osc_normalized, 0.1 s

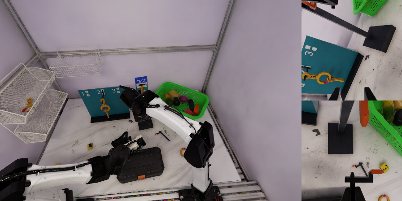R 344 -72 233, 52 -13 -85, 13 -96 23, 5. L 256 31 178, 94 -21 -28, -35 -39 -85, 27. Camera -126 -65 822, 69 -5 -72, -8 -100 -1

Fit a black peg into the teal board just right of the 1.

[-0.002, -0.008, 0.013, -0.001, -0.003, -0.007, 1.00, -0.001, -0.082, 0.014, 0.056, -0.084, -0.011, 0.40]
